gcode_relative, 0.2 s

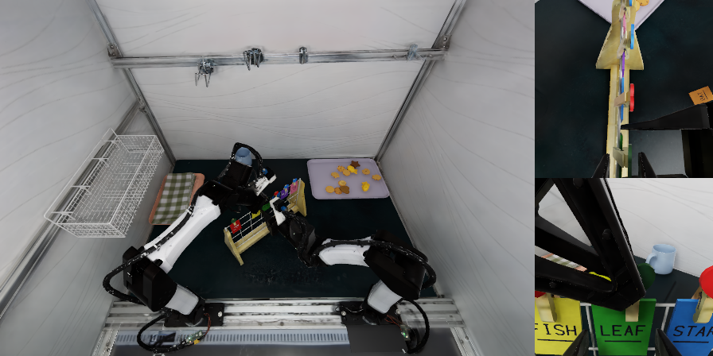R 316 43 188, 79 61 -9, 61 -79 0, 45. L 323 55 243, 39 -54 -74, -78 -63 5, 19. Camera -121 33 895, 64 1 -77, -1 -100 -2

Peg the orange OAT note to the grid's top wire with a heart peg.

T1 G91 G1 X0.2 Y-0.5 Z0.0 A0.0 B0.0 C0.0 S50.5
T2 G91 G1 X0.0 Y-0.3 Z0.3 A0.0 B0.0 C0.0 S19.1
